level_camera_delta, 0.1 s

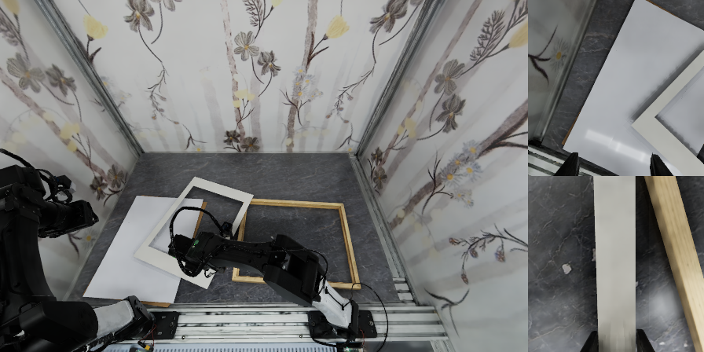R -155 764 257, 3 94 34, 93 10 -35, 24. L -511 555 283, -14 93 35, 92 0 38, 50. Camera 803, 0 77 64, 100 -1 0

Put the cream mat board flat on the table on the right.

R534480521505515504494 L500500500500500500501
